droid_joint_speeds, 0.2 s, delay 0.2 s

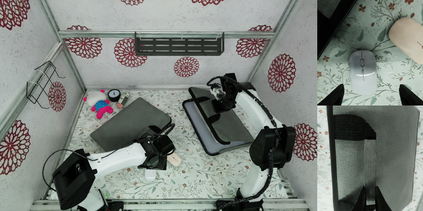R joints 6 109 101 -64 -2 -10, 430 -259 179, 33 5 -94, 27 -96 4, 13. L joints -56 90 58 -50 -8 -52, 184 75 76, 21 -4 -98, -8 -100 3, 80. Camera -118 56 873, 64 -1 -77, -1 -100 0

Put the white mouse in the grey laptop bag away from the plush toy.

[-0.01, 0.01, 0.01, -0.01, -0.05, -0.03, 1.00, 0.01, 0.00, -0.01, 0.01, 0.00, 0.01, 0.14]
